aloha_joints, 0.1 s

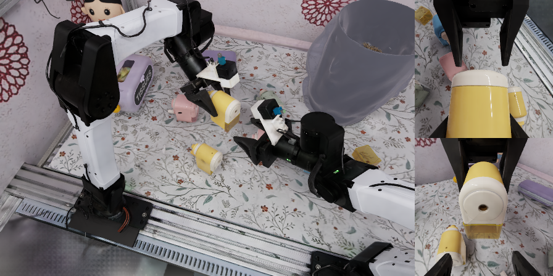R joints 47 74 29 24 -18 -6, 225 10 163, 40 86 -33, 91 -42 1, 65. L joints -18 108 94 -86 47 101, 265 90 187, -33 -65 -69, -90 44 1, 48. Camera -134 -5 695, 50 16 -85, 28 -96 -2
[-0.316, 1.885, 1.645, -1.501, 0.812, 1.764, 0.53, 0.816, 1.293, 0.513, 0.426, -0.310, -0.097, 0.72]

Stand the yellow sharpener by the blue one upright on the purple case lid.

[-0.316, 1.885, 1.645, -1.501, 0.812, 1.764, 0.34, 0.815, 1.286, 0.512, 0.418, -0.311, -0.101, 0.72]
